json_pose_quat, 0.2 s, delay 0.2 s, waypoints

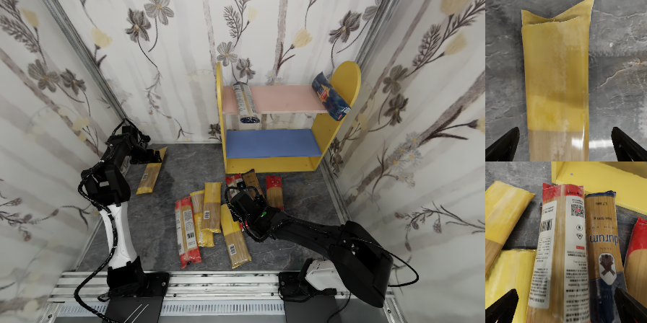R 279 -83 102, 67 15 -72, 33 -94 11, 94. L 548 423 63, 33 -8 -94, 1 -100 9, 94. Camera -58 -61 800, 64 -1 -77, -1 -100 1
{"right": {"position": [0.279, -0.083, 0.102], "rotation": [0.009, -0.912, -0.175, -0.372], "gripper": 0.094}, "left": {"position": [0.548, 0.423, 0.063], "rotation": [0.043, 0.985, 0.011, 0.165], "gripper": 0.094}}

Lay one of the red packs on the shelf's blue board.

{"right": {"rotation": [0.010, -0.911, -0.174, -0.374], "gripper": 0.095}, "left": {"position": [0.543, 0.422, 0.091], "rotation": [0.034, 0.983, 0.008, 0.180], "gripper": 0.095}}
